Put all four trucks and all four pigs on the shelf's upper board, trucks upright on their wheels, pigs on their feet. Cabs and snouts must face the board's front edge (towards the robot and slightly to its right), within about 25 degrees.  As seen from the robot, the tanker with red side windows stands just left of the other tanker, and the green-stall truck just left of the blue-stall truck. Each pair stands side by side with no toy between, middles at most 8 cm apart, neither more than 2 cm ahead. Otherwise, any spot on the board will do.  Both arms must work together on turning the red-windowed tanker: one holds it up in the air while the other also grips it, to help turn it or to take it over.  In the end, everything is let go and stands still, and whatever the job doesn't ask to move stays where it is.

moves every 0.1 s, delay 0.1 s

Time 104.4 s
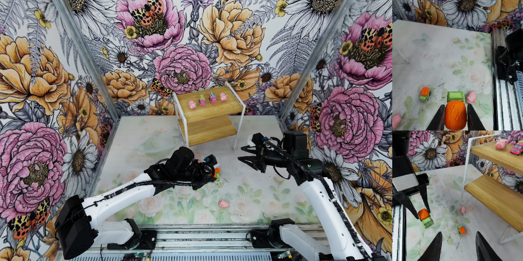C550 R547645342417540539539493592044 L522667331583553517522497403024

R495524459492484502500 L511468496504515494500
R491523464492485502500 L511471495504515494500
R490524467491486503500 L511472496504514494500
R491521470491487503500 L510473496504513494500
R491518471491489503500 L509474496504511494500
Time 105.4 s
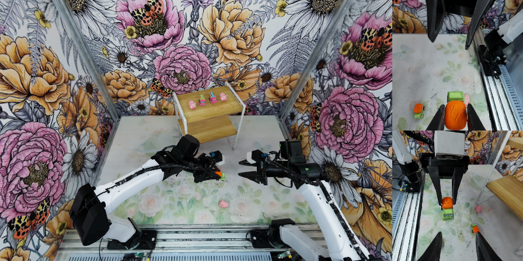C550 R546653331411541522520491598044 L527663330585552495496496400024

R496510483489496503500 L509478497504511493500
R496510483489496503500 L506477496504508494500
R497509485490497502500 L504478496504505494500
R498506489493498501500 L504478498503504494500
R499503493496499501500 L504478499503503494500
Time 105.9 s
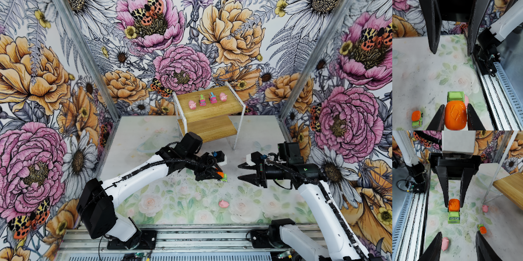C550 R545655328410541516517499599044 L529663329585552487487496401024

R500502497 L505478499503502494500
R500501499 L504481500503502495500
L502488500502501496500
L501492500502501497500
L501495500
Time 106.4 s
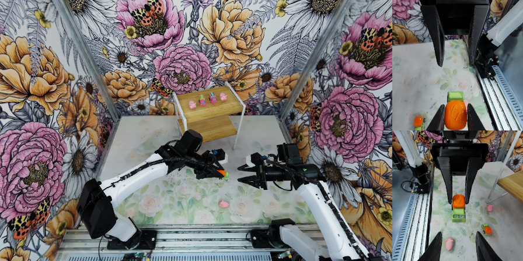C550 R545655327410540515516501599044 L530659329586549486485498401024

L500496501
L500496501
L500497501
L500498500
L499498500
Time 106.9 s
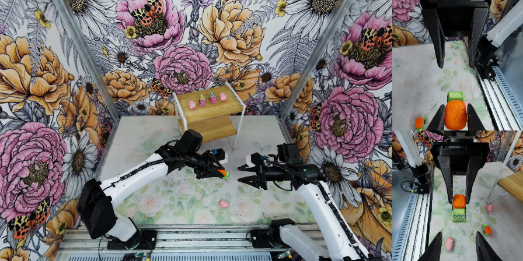C550 R545655326410540515516501599044 L530658330587548486484500401024

hold
hold
hold
L500502500
L500502500
